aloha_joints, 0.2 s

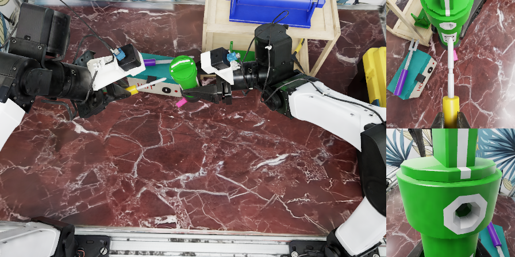R joints 27 102 63 18 -64 -31, 327 34 215, -4 99 -16, 98 7 19, 40. L joints -13 73 78 -63 29 52, 274 156 264, 32 -57 -76, -93 -32 -15, 15. Camera -49 19 822, 41 0 -91, 2 -100 1
[-0.228, 1.274, 1.364, -1.099, 0.500, 0.901, 0.16, 0.478, 1.777, 1.104, 0.319, -1.114, -0.534, 0.43]

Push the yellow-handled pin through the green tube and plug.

[-0.225, 1.290, 1.382, -1.102, 0.493, 0.888, 0.00, 0.478, 1.798, 1.130, 0.313, -1.116, -0.536, 0.00]
